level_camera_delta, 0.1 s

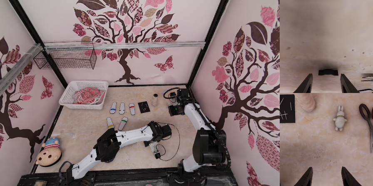R 230 755 494, -10 91 41, 97 0 23, 52. L 60 865 334, -9 97 24, -94 0 -35, 51. Camera 894, 0 75 66, 100 0 0

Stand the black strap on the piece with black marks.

R500500500500500500501 L496511503499499501501
